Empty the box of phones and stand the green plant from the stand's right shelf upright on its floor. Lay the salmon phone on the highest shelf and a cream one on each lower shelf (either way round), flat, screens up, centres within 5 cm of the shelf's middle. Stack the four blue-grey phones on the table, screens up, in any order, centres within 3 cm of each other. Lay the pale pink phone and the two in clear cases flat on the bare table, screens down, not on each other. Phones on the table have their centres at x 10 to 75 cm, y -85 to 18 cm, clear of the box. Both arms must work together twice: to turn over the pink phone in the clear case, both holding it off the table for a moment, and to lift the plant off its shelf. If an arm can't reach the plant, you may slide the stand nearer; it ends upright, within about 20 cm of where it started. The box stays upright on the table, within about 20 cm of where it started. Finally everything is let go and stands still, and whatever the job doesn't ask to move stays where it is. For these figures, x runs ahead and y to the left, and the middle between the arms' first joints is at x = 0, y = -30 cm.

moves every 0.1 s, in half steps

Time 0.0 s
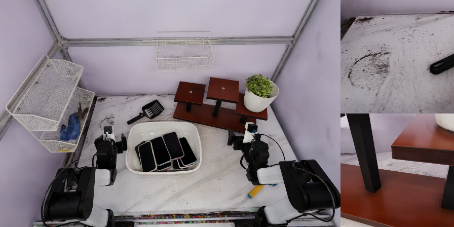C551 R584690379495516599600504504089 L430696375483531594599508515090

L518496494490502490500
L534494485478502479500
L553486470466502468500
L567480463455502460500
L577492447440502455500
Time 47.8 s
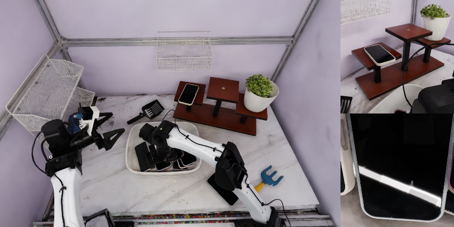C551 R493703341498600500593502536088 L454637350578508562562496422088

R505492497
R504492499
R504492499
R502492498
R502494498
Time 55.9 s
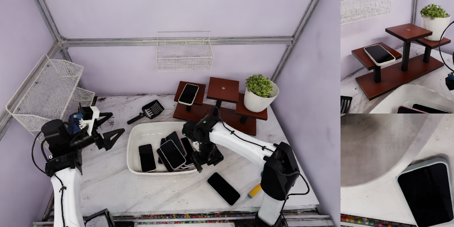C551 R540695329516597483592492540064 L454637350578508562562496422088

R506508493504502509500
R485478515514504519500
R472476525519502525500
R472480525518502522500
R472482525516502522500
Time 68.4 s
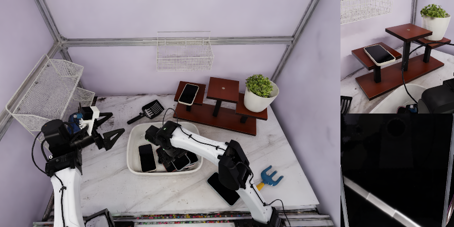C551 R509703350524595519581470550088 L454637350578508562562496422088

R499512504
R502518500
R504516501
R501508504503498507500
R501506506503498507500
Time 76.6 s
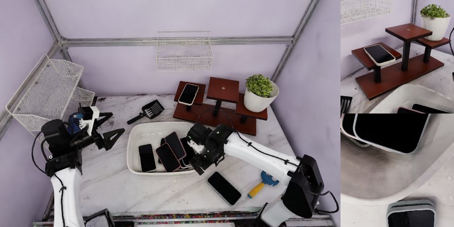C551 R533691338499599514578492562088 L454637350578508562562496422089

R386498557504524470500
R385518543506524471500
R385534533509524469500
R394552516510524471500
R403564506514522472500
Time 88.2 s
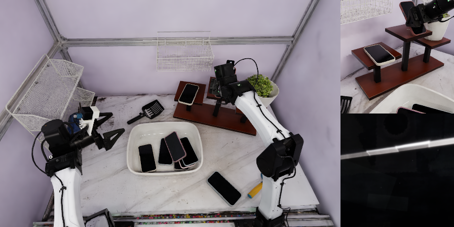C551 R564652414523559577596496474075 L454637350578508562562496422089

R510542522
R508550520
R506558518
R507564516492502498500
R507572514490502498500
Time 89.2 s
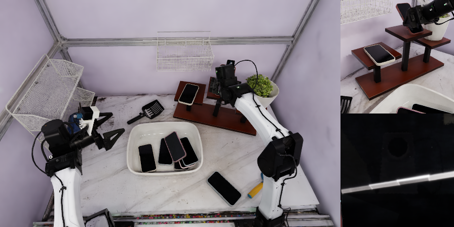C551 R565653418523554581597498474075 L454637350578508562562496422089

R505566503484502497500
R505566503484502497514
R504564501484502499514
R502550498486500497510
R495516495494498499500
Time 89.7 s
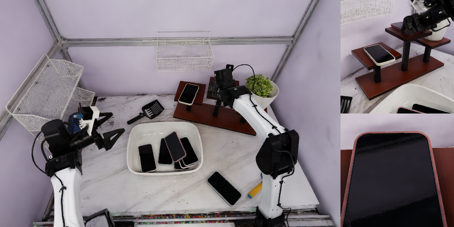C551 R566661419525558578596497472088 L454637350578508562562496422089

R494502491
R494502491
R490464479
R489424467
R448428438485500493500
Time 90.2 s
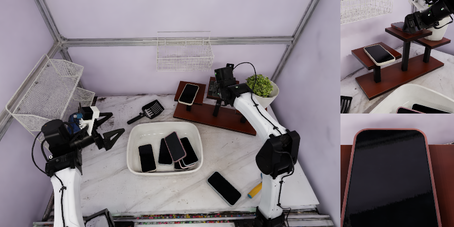C551 R566657416524560576596495473088 L454637350578508562562496422089

R407442419478502489500
R385498396465498482500
R390554383454494476500
R416588376447486472500
R429586383448480475500
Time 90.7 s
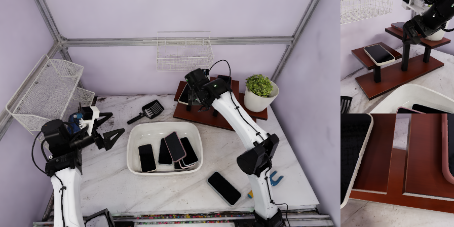C551 R541657400522573565598484486088 L454637350578508562562496422089

R430582395453478482500
R420586405456476487500
R408596415462476488500
R402604422466478487500
R399602425472480486500
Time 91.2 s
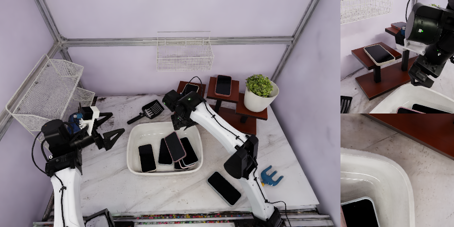C551 R522680379523587543594469513088 L454637350578508562562496422089

R401600426476480487500
R404584424482480490500
R406566423485478493500
R437544448492486498500
R469534473498492502500
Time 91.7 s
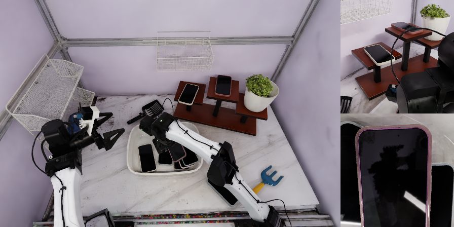C551 R503699363524591534588465532088 L454637350578508562562496422089

R495518495
R500494510507502506500
R492462517512502513500
R493456515512502513500
R496456511510502510500
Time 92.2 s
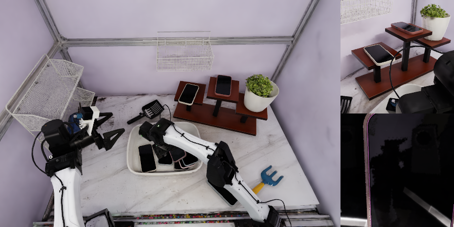C551 R503705362526591532587464534088 L454637350578508562562496422089

R498456512510502508500
R498460510509502508500
R498470508507502506500
R498482508505502503500
R499494506
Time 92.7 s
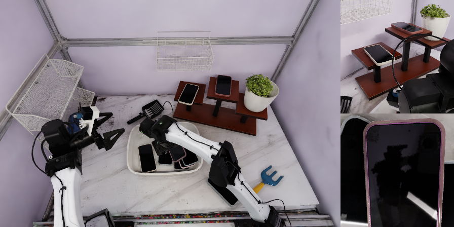C551 R503700363522591534589467532088 L454637350578508562562496422089

hold
R503502503
hold
hold
hold
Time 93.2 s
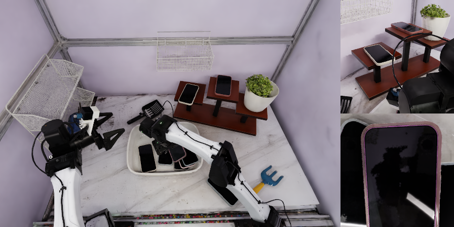C551 R503699364522591535589466531088 L454637350578508562562496422089

hold
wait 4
R510518500498498498500
R518534502497498493500
R516532501497498495500
R505512505
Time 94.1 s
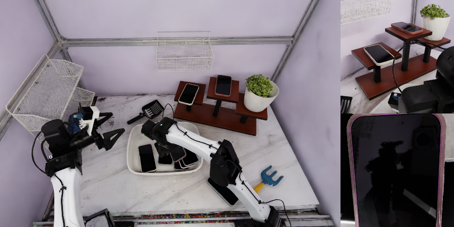C551 R506704364526591533588464531088 L454637350578508562562496422089

R501512506
R505524503
R510530502
R507526508
R502520511503496505500
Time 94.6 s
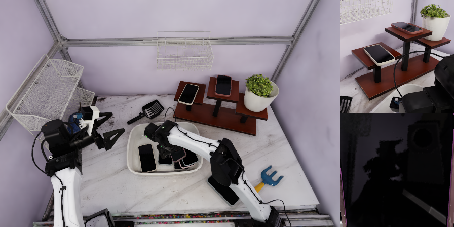C551 R508710364526591533588463531088 L454637350578508562562496422089

R500516508503496505500
R499506504503496503500
R495498503503496503500
R488496498
R481496494
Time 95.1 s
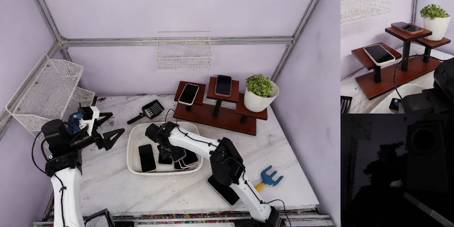C551 R508712365525591534588464530088 L454637350578508562562496422089

R475498491500496502493
R473498490500496502493
R479508485498496500495
R490522481495496495500
R495526485493498492500
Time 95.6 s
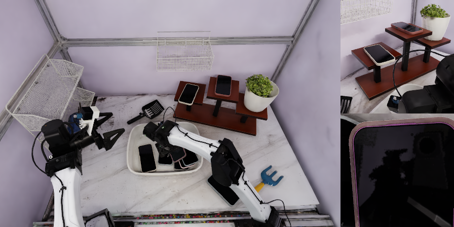C551 R505708365522591536589466530081 L454637350578508562562496422089

R499526487495498493500
R496528489495498495500
R499530487495498495500
R499530487495498495500
R500526490495498495500
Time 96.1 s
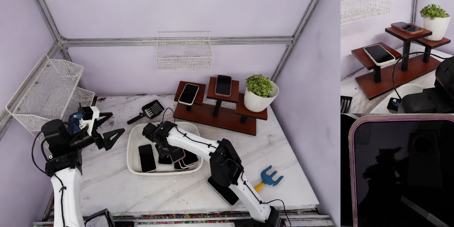C551 R505709365523590536588465531081 L454637350578508562562496422089

R499518494
R499510496
R499504496
R497500497
R497498497
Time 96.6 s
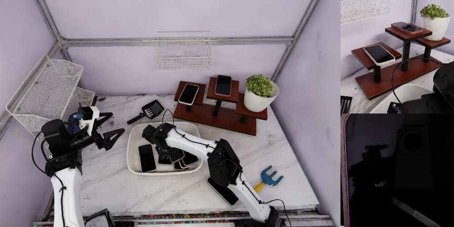C551 R505712364525590535587463532081 L454637350578508562562496422089

R496496499
R496496499
R496496499
R496496499
R496496499
R498496500
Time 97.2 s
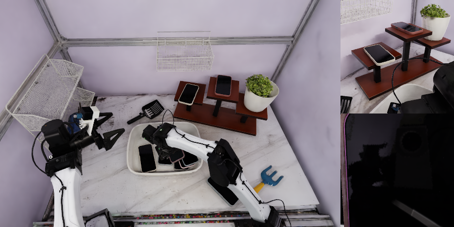C551 R505712364525591534588464532081 L454637350578508562562496422089

R498496502
R498496502
R500500502
R502504502
R502504502
R502504500
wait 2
R504500501500500500482
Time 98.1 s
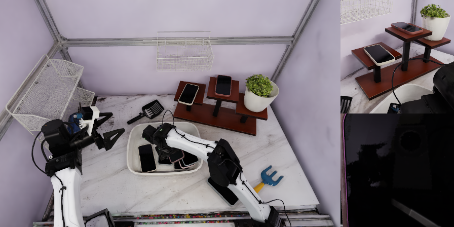C551 R505713364525591534588464532080 L454637350578508562562496422089

R504500501502500500482
R503500503502500500486
R503500503500500500486
R504500501500502498486
R506474499
R509450498
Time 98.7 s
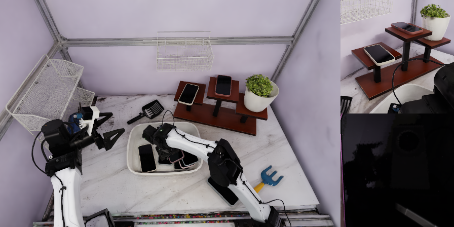C551 R505713363524591534588465533078 L454637350578508562562496422089

R511424494
R514400493
R513416495
R511432496
R511448498506502501490
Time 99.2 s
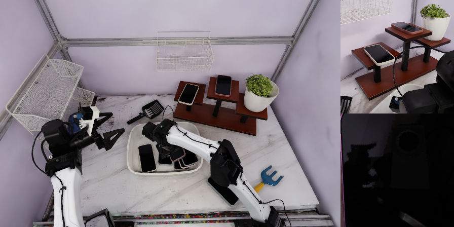C551 R506706362526591531587464534078 L454637350578508562562496422089

R506450501507502504490
R501452504509502506490
R501452504509502506490
R501454504509502506490
R499464506507500504490
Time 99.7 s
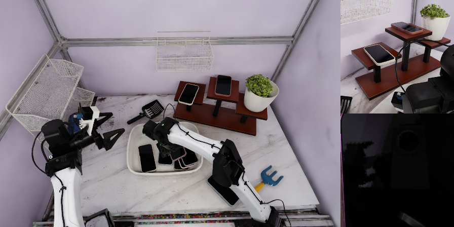C551 R507702362524591532588465533078 L454637350578508562562496422089

R499480506506500501490
R501496504
R505506503
R503508503
R503508503
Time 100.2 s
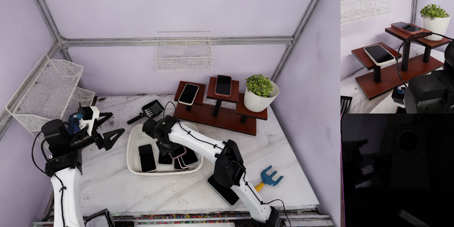C551 R506699362524591534588465532078 L454637350578508562562496422089

R502508500
R502508500
R502508500
R502510500
R500508500
R500508500
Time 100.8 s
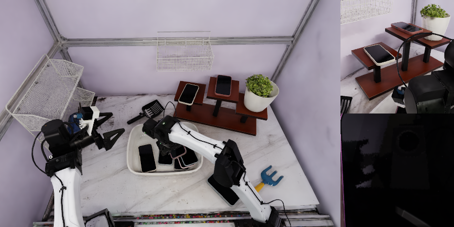C551 R507699362524591535588465532078 L454637350578508562562496422089

R500508500
R500506500
R493494492498504518490
R484480486496508538490
R474456476495512562490
R456422474496514585490
R445404478499516600490 L508486500486504487500
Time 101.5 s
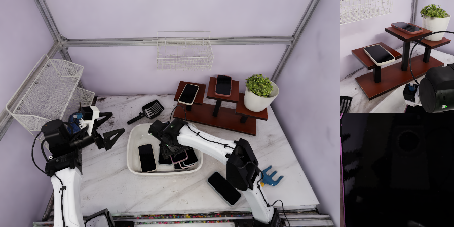C551 R508698356508595529594483528078 L454637350578508562562495422089

R437404480498514604490 L518472500472510476500
R431416479496512604490 L527460500457514462500
R426422480494510605490 L535450497446518456500
R425420480496508605490 L540456494439520452500
R424408484498508608490 L540464494435520451500
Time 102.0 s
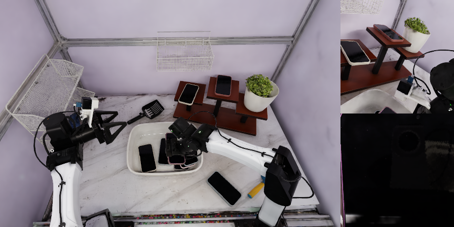C551 R505690349464589528593533516078 L458631350584505554551459424089

R421392485501508611490 L538478494430520452500
R421378487502506615490 L536484495428520456500
R425370486504504615490 L535496497425520458500
R430362485506502616490 L535502499425520459500
R432354485508500616490 L537524500426520462500
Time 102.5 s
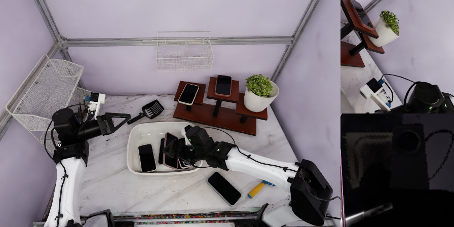C551 R500684343428562531566575503078 L465631351591503542526418448089

R436342484510500619490 L536552502424520463500
R443334482510498617490 L538590496421522467500
R454326478512496615490 L537610489423522469500
R463326472515492603490 L550604476436520476500
R474334470515490593490 L560590466449518481500
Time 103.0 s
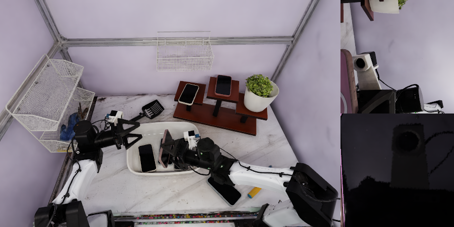C551 R494673341410522538522597495078 L474652349596502528503400496089

R483358476518488569490 L572542470474512488500
R490388481518490551490 L573512485491504494500
R493412486519490535490 L547492502
R493432484517490526490 L518494510504492499500
R493442484516488522490 L499496512502490498500
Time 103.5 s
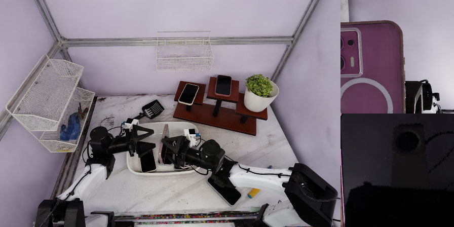C551 R493664341408505538504600496078 L485655344598501520500400505089

R493446484516488520490 L498498510502492498500
R493450484517490518490 L498498508502494500500
R496458489513492515490 L499500506
R497468493512496511490 L497502503
R499478496509498508490
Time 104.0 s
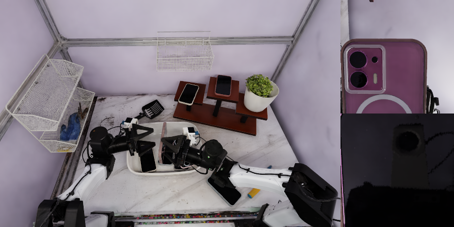C551 R492658339406497534497600501078 L485655346597501523500400504089

R500486500505500505490
R500494502
hold
R500504502
R500504502
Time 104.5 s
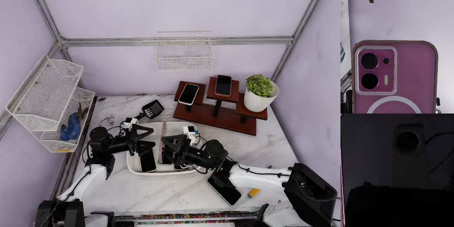C551 R492656339406494534495600503078 L485655345597501523500400504089

hold
hold
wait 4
L521500496
L540502492502502502500
L548502494
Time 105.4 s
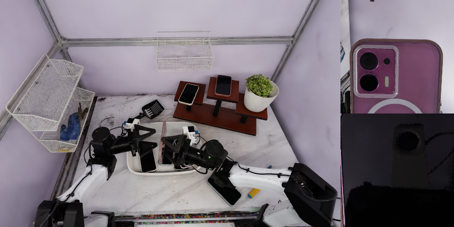C551 R492657339406494534495600503078 L488656344597501522501400504089

L544502497
L536500504
L536500506
L525498505
L513498507
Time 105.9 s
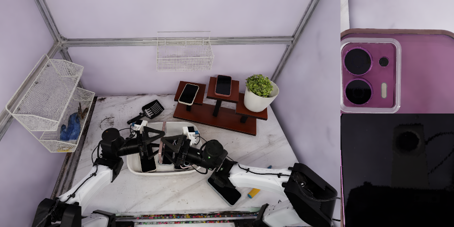C551 R492657339406495534496600503078 L495656343598502522501400504089

L504498509
L503498507
L503498505
L503498505
L503498503500500498474
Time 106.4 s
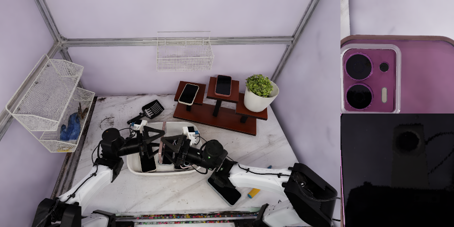C551 R492657339406495534495600503078 L495656344597502524502400504085

L503498503500500498474
L503496503500502498483
L504496501500502498483
L504496501500500498483
L502494500
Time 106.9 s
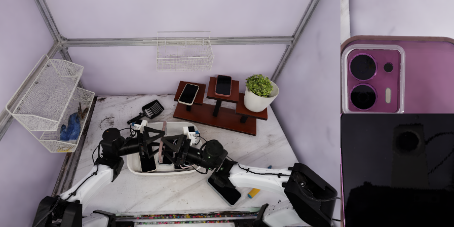C551 R492657339406495534496600503078 L495657344597502523501400504081

L502494500
L502494500
L502494500
L502494500
L502494500
L502494500
L502494500
L500494498
L500494498
L500496498
L500494498
L500494498
L500496498
L500496498
L500494498500500500514
L500496498500500500509
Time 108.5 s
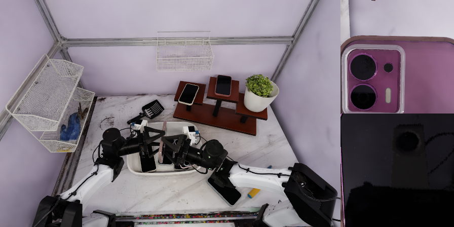C551 R492657339406495535496600503078 L496656344597502524501400504085

L500496498500502500508
L494498501
L491498502
L494498501
L472498504
L449496508504500501500
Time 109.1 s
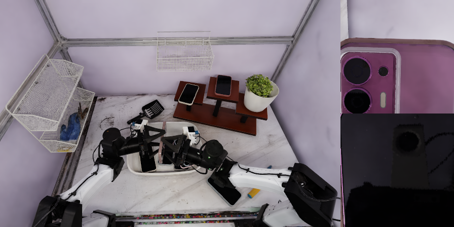C551 R492657339406495534496600503078 L494656345597501524500400504088

L437498507
L439502499500504500500
L465504491498508500500
L486504487498508500500
L501506486498510500500
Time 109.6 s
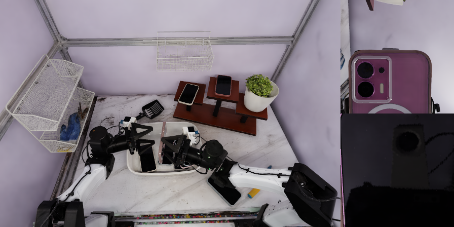C551 R492657339406495534496600503078 L484655347596501527500400503088

L502506488498506500500
L502506490
L502508492
L501508494
L501508494
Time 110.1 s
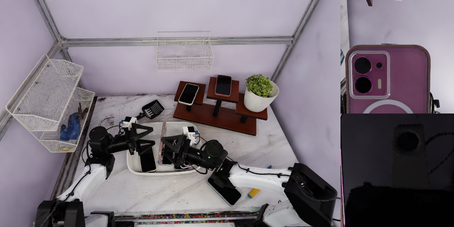C551 R492657339406495534496600503078 L484654346597500525500400502088

L501508496
L498508498
L498508498
L500506500
hold
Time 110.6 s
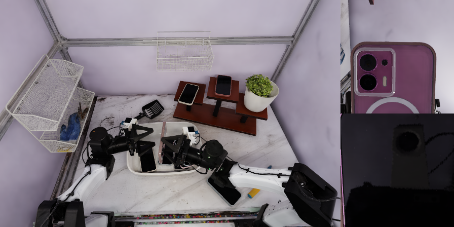C551 R492657339406495534496600503078 L484655346597501524500400504088

hold
hold
L518504494501500494500
L536506485501498488500
L544506487501498488500
L539498500502494492500
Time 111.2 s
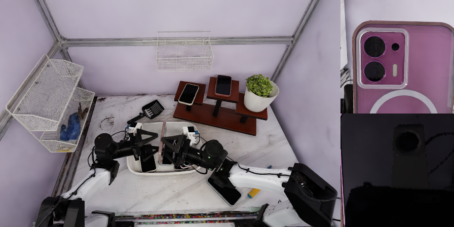C551 R492657339406495534496600503078 L490657341598497521496400504088

L532488513503490495500
L532490513503490497500
L521494515500492498500
L511496517500492498500
L505498513500494500500
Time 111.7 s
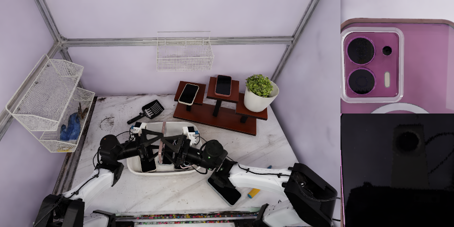C551 R492657339406495534496600503078 L494656341597496523495400503088

L503498513
L503498513
L503498513
L504498511500496500475
L502498509502498500475
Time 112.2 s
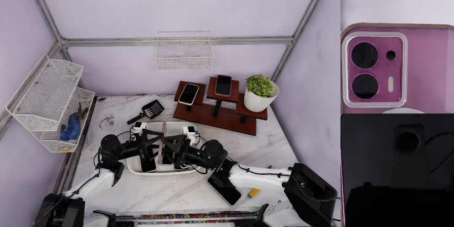C551 R492657339406495534495600503078 L495657342597496524495400504084

L501496506502498500480
L501496506502498500480
L499496506502498500480
L499496504
L499498504
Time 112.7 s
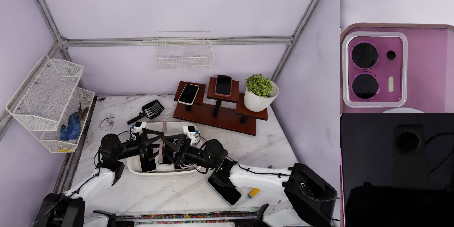C551 R492657339406494534495600503078 L495656343597496524495400504084

R498504498 L499498504
R498504498 L499498504
R498504498 L499498504
R498504498
R498504498
R498504498
R498504498
R498504498
R498504498
R498504498
R498504498
R498504498
R498504498
L500498502502498500514
R498504498 L500498502502498500506
L500498502500498500505
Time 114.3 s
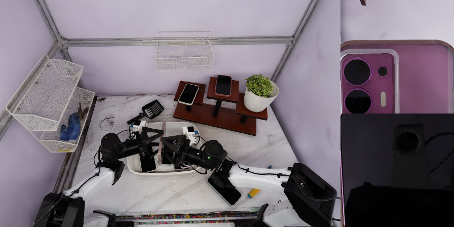C551 R491657339406495534495600503078 L495656344596496527495400502088

R503500503 L502504490496506499500
R507498508 L503508484496510499500
R507498508 L504508482496510501500
R505498505 L482506488493510503500
R505498503 L458504495492508507500
